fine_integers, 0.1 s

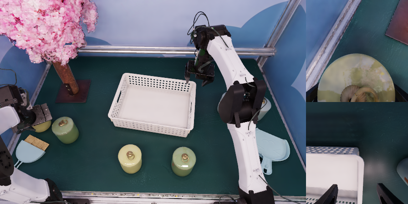R 473 -176 125, 7 7 -100, -14 -99 -8, 60. L 316 475 63, 48 26 -84, 48 -88 0, 93. Camera -104 -6 751, 60 1 -80, 2 -100 0
47295,-17577,12462,-30572,2247,-962,6005,31601,47532,6286,-27972,-7114,-8305,9320

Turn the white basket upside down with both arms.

47295,-17578,12459,-30577,2247,-944,5954,31185,47302,9960,-28111,-7161,-8054,9400
